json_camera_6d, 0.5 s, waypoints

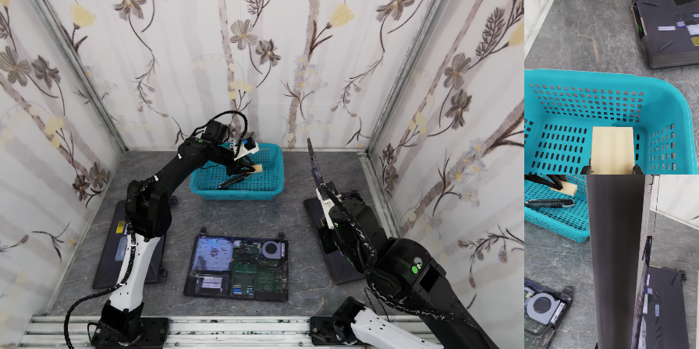R 162 106 640, -13 -23 96, 92 -38 4, 9. L -40 -28 954, 79 28 54, 11 81 -58, 27. Camera 885, 1 -64 -77
{"right": {"position": [0.162, 0.106, 0.640], "rotation": [-0.358, -0.896, -0.262, 0.924, -0.380, 0.038], "gripper": 0.009}, "left": {"position": [-0.040, -0.028, 0.954], "rotation": [0.602, -0.515, -0.610, 0.109, 0.810, -0.576], "gripper": 0.027}}

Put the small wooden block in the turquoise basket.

{"right": {"position": [0.162, 0.106, 0.640], "rotation": [-0.357, -0.897, -0.261, 0.924, -0.379, 0.038], "gripper": 0.000}, "left": {"position": [-0.035, 0.001, 1.072], "rotation": [0.620, -0.636, -0.461, 0.318, 0.740, -0.593], "gripper": 0.002}}
